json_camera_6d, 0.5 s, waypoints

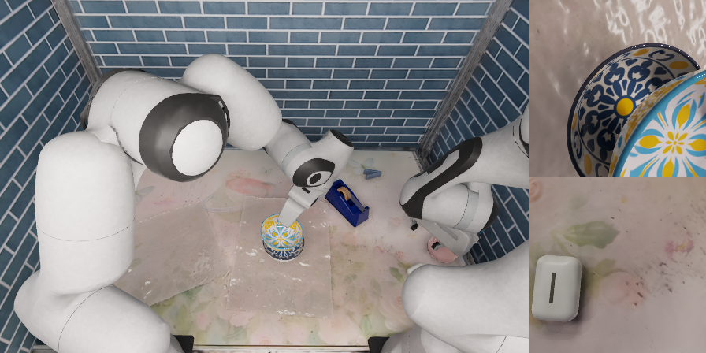R 449 166 866, -5 73 68, -50 -61 62, 62. L 76 117 889, -38 74 56, -47 36 -80, 3. Camera 863, 0 -66 -76
{"right": {"position": [0.449, 0.166, 0.866], "rotation": [-0.863, 0.310, -0.399, -0.503, -0.607, 0.616], "gripper": 0.062}, "left": {"position": [0.076, 0.117, 0.889], "rotation": [0.794, 0.570, -0.211, -0.473, 0.362, -0.803], "gripper": 0.003}}

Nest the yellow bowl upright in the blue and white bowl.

{"right": {"position": [0.450, 0.168, 0.863], "rotation": [-0.859, 0.307, -0.410, -0.508, -0.610, 0.608], "gripper": 0.062}, "left": {"position": [0.080, 0.141, 0.921], "rotation": [0.793, 0.571, -0.212, -0.475, 0.362, -0.802], "gripper": 0.000}}
